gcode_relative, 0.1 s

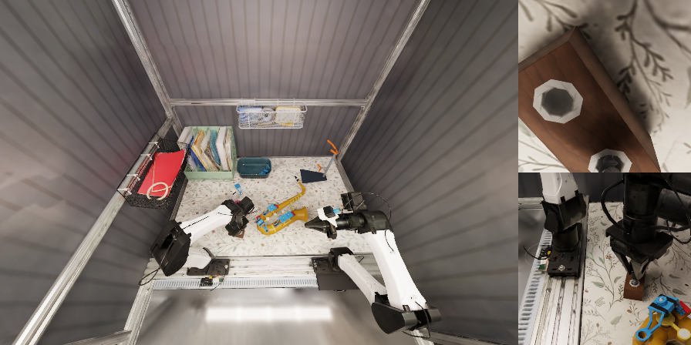R 94 -136 299, 1 96 -28, 100 -2 -2, 0. L 158 162 71, 0 0 -100, 71 -71 0, 15. Camera -125 54 897, 63 0 -77, -1 -100 -1

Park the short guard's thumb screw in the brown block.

T2 G91 G1 X-0.2 Y0.1 Z-1.7 A0.0 B0.0 C0.0 S0.0
